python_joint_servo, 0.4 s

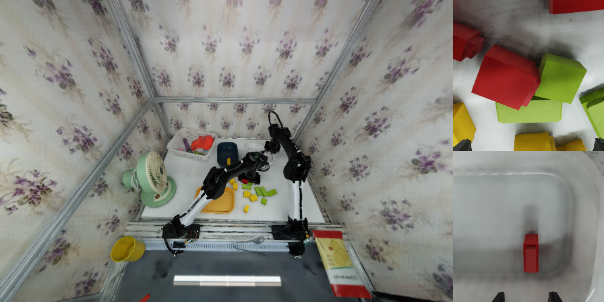R joints 5 138 135 -77 4 25, 503 -263 111, 21 -3 -98, -34 -94 -4, 26. L joints -55 141 133 -81 2 -42, 276 -88 66, 0 -2 -100, -20 -98 2, 81. Camera -148 66 854, 66 -1 -75, 1 -100 2
right.servo_j([0.081, 2.410, 2.363, -1.344, 0.073, 0.438])
right.gripper.move(0.026)
left.servo_j([-0.968, 2.461, 2.322, -1.414, 0.030, -0.742])
left.gripper.move(0.081)

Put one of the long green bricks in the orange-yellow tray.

right.gripper.move(0.027)
left.servo_j([-0.977, 2.461, 2.326, -1.428, 0.028, -0.753])
